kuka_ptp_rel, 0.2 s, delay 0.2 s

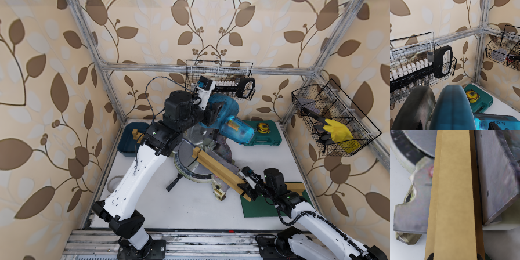R joints 20 56 27 -14 -20 -18, 246 -149 116, 52 57 -63, 74 -67 0, 30. L joints -36 95 123 -36 8 1, 368 14 522, 72 -69 -12, -69 -72 1, 53. Camera -92 96 909, 65 -2 -76, -1 -100 2

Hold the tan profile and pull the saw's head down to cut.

R: PTP_REL {A1 -0.53, A2 -1.69, A3 -0.01, A4 -1.61, A5 -0.61, A6 -0.01}
R: GRIP(9.6)
L: PTP_REL {A1 0.59, A2 -5.20, A3 -5.93, A4 0.65, A5 0.60, A6 0.11}
L: GRIP(53.8)
